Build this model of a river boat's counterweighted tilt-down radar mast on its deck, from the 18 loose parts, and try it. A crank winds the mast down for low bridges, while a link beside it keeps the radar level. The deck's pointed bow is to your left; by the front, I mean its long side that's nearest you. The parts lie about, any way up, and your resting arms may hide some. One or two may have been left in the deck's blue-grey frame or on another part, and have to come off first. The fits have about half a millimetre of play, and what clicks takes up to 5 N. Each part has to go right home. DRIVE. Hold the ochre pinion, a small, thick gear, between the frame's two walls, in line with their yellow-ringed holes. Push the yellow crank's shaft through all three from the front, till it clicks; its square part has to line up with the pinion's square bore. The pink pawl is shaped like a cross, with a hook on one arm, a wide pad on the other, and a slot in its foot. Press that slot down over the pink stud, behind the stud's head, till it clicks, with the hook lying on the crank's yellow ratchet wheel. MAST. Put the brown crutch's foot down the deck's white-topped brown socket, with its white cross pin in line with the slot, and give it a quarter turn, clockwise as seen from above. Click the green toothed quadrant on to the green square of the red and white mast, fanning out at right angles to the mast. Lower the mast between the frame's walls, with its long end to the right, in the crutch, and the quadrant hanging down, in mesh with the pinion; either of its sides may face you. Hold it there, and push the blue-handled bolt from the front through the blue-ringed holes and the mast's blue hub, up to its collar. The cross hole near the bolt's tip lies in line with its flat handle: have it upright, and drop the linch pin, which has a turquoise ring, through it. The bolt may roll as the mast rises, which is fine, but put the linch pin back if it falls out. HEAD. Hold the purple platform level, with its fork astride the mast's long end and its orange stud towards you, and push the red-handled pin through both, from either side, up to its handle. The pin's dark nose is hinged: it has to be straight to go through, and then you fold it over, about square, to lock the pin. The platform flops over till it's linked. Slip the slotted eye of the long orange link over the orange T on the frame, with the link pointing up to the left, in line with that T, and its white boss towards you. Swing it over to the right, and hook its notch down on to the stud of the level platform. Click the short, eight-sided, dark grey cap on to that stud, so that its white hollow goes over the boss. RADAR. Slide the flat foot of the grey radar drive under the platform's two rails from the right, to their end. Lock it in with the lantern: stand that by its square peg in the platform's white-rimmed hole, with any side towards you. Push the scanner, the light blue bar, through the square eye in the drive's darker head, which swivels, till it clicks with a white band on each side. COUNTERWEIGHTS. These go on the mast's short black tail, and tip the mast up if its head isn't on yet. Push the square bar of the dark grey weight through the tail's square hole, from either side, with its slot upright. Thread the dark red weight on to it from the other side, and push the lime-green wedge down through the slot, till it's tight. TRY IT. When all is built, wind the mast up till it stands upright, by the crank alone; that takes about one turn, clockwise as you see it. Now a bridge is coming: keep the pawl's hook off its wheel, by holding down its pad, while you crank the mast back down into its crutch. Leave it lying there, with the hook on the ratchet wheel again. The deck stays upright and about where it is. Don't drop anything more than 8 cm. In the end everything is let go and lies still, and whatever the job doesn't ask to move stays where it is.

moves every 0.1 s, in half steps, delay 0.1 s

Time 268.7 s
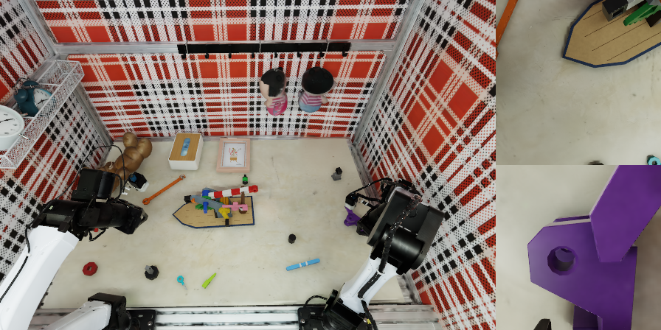C550 R601717355486598513574502567036 L425670341521586546591500458024

R501500507
R501500504
hold
hold
